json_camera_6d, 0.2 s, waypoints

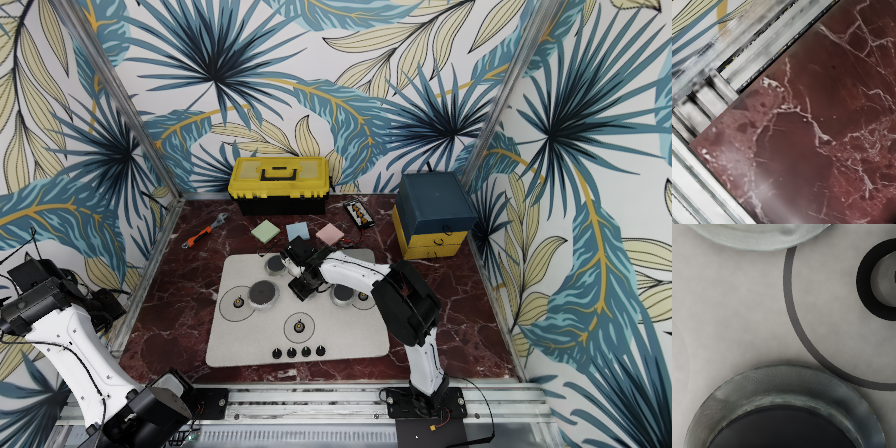R -95 192 920, -26 41 88, 68 -57 46, 63. L -520 215 665, -29 37 88, 68 -57 46, 52. Camera 888, 1 -62 -78
{"right": {"position": [-0.095, 0.192, 0.920], "rotation": [-0.690, -0.713, 0.128, 0.677, -0.572, 0.463], "gripper": 0.063}, "left": {"position": [-0.520, 0.215, 0.665], "rotation": [-0.673, -0.734, 0.094, 0.682, -0.567, 0.462], "gripper": 0.052}}

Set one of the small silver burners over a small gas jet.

{"right": {"position": [-0.089, 0.182, 0.900], "rotation": [-0.698, -0.700, 0.155, 0.677, -0.573, 0.462], "gripper": 0.057}, "left": {"position": [-0.520, 0.215, 0.665], "rotation": [-0.673, -0.733, 0.093, 0.681, -0.567, 0.463], "gripper": 0.052}}
